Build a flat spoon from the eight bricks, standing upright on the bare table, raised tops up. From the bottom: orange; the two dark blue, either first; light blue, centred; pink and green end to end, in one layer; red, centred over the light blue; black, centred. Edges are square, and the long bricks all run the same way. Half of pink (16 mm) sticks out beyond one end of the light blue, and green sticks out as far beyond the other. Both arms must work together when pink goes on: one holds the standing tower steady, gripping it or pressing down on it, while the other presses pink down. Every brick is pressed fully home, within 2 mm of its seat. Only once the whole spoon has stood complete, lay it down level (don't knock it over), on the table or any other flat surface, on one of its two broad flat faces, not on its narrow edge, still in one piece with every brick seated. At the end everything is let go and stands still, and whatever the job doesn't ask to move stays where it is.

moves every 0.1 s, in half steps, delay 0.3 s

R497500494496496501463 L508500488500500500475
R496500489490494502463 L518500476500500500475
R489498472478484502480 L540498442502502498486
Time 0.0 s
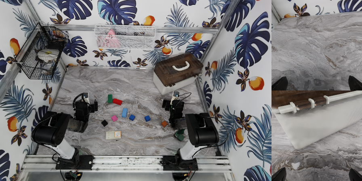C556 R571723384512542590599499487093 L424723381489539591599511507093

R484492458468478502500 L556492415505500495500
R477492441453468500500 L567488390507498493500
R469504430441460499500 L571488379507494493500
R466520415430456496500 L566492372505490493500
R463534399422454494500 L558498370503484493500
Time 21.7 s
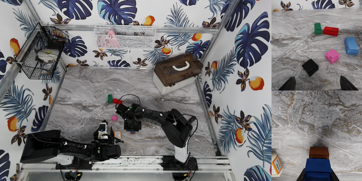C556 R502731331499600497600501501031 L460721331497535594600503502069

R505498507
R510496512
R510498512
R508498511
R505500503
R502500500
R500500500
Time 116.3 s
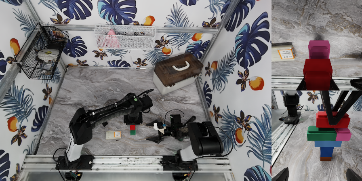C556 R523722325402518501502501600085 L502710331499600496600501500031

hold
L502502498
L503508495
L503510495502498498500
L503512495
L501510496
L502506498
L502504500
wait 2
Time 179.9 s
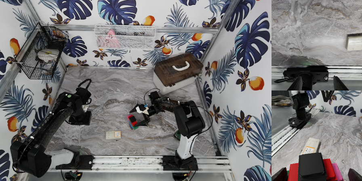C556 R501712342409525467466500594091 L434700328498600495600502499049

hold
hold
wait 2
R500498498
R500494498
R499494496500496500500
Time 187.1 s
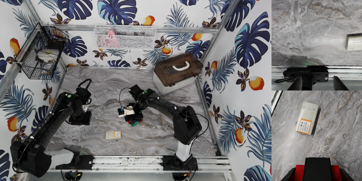C556 R495713342453587481468503595063 L434700328498600495600502499049

R498504502505502493490
R497512507507506484490
R496518513509510474490
R497530519511514461490
R502548522511518449490
R512568520509520437490
R520576519508522431490
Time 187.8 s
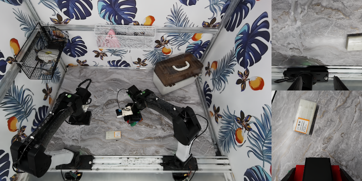C556 R493713343459590487470500595063 L434700328498600495600502499049

R526576518509520429490
R531574517509520429490
R534572510508516431490
R538568507506514434490
R541566501504510444490
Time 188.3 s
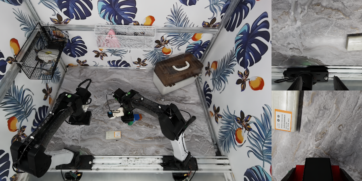C556 R490722347489599497478500598063 L434700328498600495600502499049

R542564498504506453490
R542552496500504465490
R534544498500502476490
R526534497499502484490
R524532496497500486490
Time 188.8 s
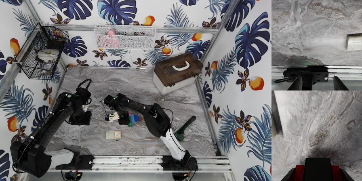C556 R490733348517599502484501599063 L434700328498600495600502499049

R523534494497500486490
R525536493495500485490
R525534491495500485490
R525534491495498485490
R525532491496498487490
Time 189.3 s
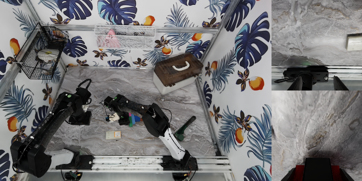C556 R491735349519598503486500599063 L434700328498600495600502499049

R525530491496498487490
R525530491496498487490
R525526491496498487490
R521524492496498487490
R515518495496500491490
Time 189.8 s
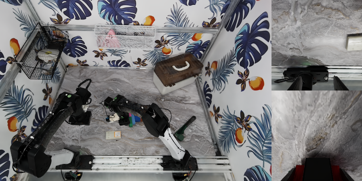C556 R491736349520598503486500599063 L434700328498600495600502499049

R509510494497500494490
R507508495
R507508495
R505508495
R507508495
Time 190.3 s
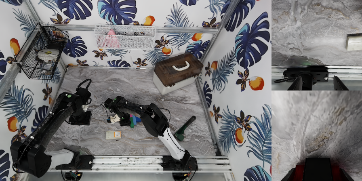C556 R493738349524597503485500599063 L434700328498600495600502499049

R507508495
R507508495
R505508495
R505506495
R505506495
R505506495
R505506495495500497524
R505506495495500497524
R504500497498500498516
R496492503
R496478503
R496464503
R494430503
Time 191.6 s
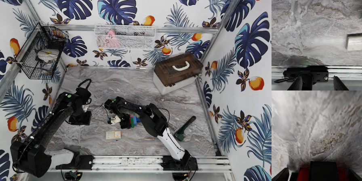C556 R494739347527596501485503599085 L434700328498600495600502499049

R491396506
R484376513506500509500
R488376510506500509500
R495398505505500507500
R498414502505500507500
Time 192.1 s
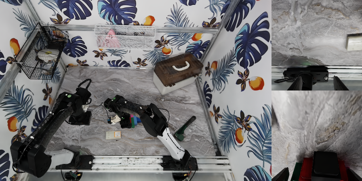C556 R495734347529596499485505599085 L434700328498600495600502499049

R496436503505500507500
R493446507508500509500
R490452510508500511500
R488458510508500513500
R486458513510500512500
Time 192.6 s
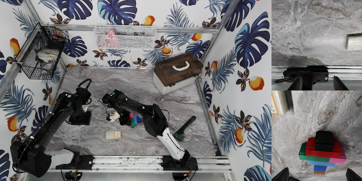C556 R495723347531595498485507599085 L434700328498600495600502499049

R484460513511500514500
R486462513510500512500
R490466510508500511500
R491470508508500509500
R495480505505500507500
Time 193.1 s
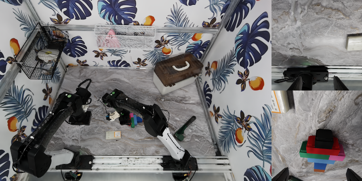C556 R495722347530595498485506599085 L434700328498600495600502499049

R498492502
hold
R500508500
R500510500
R500508500
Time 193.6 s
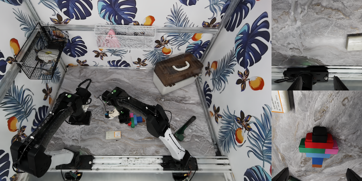C556 R493717348525597502485502599085 L434700328498600495600502499049

R500508500
R502508500
R502506500
R502506500
hold
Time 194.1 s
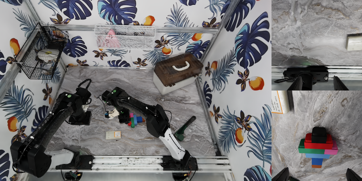C556 R493717348525597502485502599085 L434700328498600495600502499049

hold
hold
hold
hold
hold
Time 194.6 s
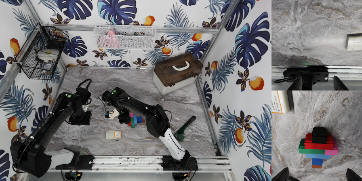C556 R493717348525597502485502599085 L434700328498600496600502499049

hold
hold
hold
hold
hold
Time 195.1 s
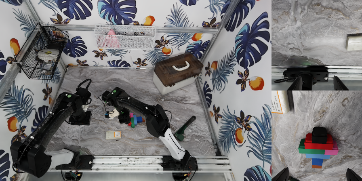C556 R493717348525597502485502599085 L434700328498600496600502499049

hold
hold
hold
hold
hold
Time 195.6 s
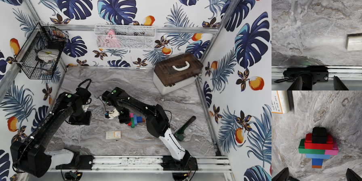C556 R493717348525597502485502599085 L434700328498600496600502499049

done
